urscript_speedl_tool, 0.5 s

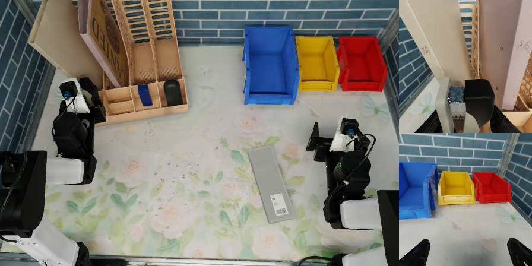R 331 728 380, 19 18 97, 98 -8 -17, 88. L -340 690 487, -16 9 98, 99 0 16, 52. Camera 837, -3 89 46, 100 4 0

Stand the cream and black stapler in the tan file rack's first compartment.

speedl(in_tool([0.000, 0.000, 0.000, 0.00, 0.00, 0.00]), a=5) # right
rq_move(0) # right
speedl(in_tool([-0.026, -0.002, 0.002, 0.00, -0.02, 0.00]), a=5) # left
rq_move(138) # left
